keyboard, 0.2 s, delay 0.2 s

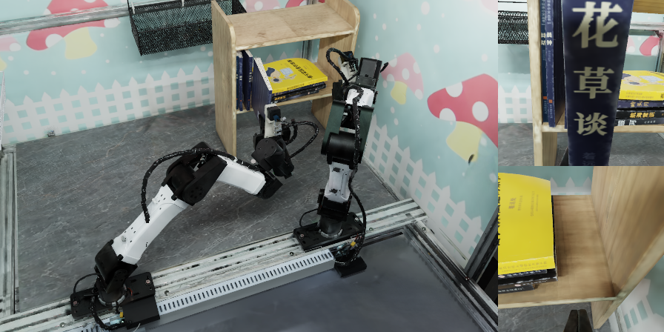R 294 764 1256, -22 41 88, 97 -3 25, 0. L 54 773 1098, -27 -21 94, 96 -3 27, 9. Camera 1018, 1 66 75, 100 -1 0

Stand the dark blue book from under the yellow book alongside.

L> a2 r5 w9 k3 q1 l2 x9
